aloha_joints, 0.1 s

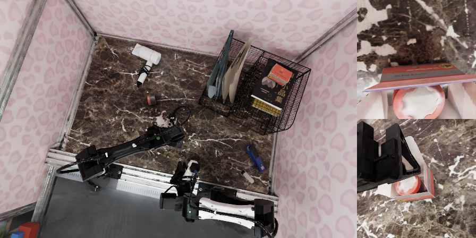R joints 97 64 44 -56 53 104, 111 -95 153, 77 22 -60, -5 -91 -41, 21. L joints -55 105 79 -50 -1 -52, 229 -19 80, 14 -18 -97, -6 -98 18, 96. Camera 159 -73 1068, 17 4 -98, 20 -98 0
[-0.961, 1.837, 1.387, -0.865, -0.020, -0.911, 1.00, 1.694, 1.117, 0.764, -0.978, 0.921, 1.822, 0.22]

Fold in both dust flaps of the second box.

[-0.978, 1.843, 1.403, -0.863, -0.019, -0.939, 1.00, 1.694, 1.117, 0.764, -0.978, 0.921, 1.822, 0.21]
